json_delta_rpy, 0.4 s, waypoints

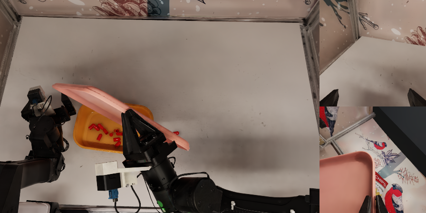R 185 52 429, 76 47 45, -8 -62 78, 5. L 359 342 120, 93 31 -22, 32 -95 1, 88. Camera 5 -7 930, 37 1 -93, 2 -100 0

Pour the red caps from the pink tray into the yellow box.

{"right": {"position": {"x": -44.4, "y": 1.3, "z": -14.9}, "rotation": {"roll": -6.3, "pitch": -9.3, "yaw": -0.6}, "grip": 0.00}, "left": {"position": {"x": 0.0, "y": 0.0, "z": 0.1}}}
